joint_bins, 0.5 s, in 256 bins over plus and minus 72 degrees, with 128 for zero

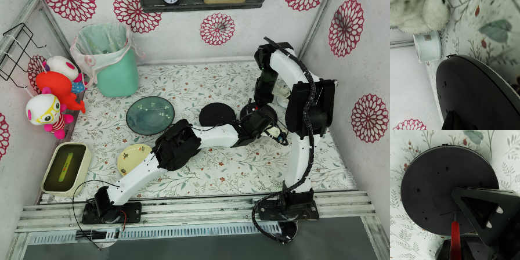R joints 7 119 107 -82 -1 111, 386 -252 114, -3 0 -100, -97 23 3, 9. L joints -64 152 118 3 -25 78, 368 -276 46, 73 -51 -46, -36 30 -89, 0. Camera -198 -1 832, 55 1 -84, -1 -100 -2

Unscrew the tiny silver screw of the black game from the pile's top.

128 128 127 129 129 34 0 128 128 128 128 128 128 0
